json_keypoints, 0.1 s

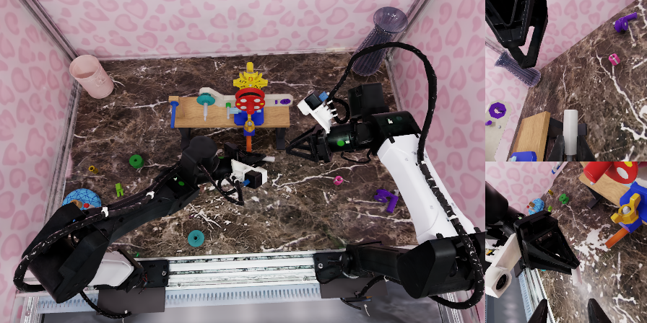R 272 -135 240, 7 86 -50, 67 -42 -62, 36. L 267 -61 176, 27 -91 -30, -74 0 -67, 11. Camera 5 -2 879, 34 -1 -94, -4 -100 0
{"right": {"points": [262.9, -238.0, 300.6, 253.3, -123.0, 257.5, 290.5, -146.3, 223.1]}, "left": {"points": [234.3, 48.4, 212.6, 255.8, -61.1, 165.9, 278.7, -61.1, 186.6]}}

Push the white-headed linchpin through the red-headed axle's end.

{"right": {"points": [262.8, -238.1, 300.6, 253.4, -123.1, 257.4, 290.5, -146.4, 223.1]}, "left": {"points": [236.9, 47.2, 233.1, 264.1, -65.0, 198.8, 278.3, -64.1, 213.2]}}
